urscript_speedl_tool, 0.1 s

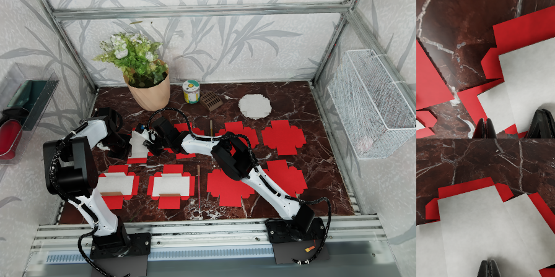R -288 887 543, -80 55 25, 30 1 95, 2. L -342 859 474, 13 99 10, 23 -13 97, 0. Camera 903, -1 84 54, 100 2 0

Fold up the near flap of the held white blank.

speedl(in_tool([-0.017, 0.003, -0.008, 0.01, -0.04, -0.01]), a=5) # right
rq_move(248) # right
speedl(in_tool([0.013, -0.003, 0.054, 0.00, -0.02, -0.17]), a=5) # left
rq_move(255) # left
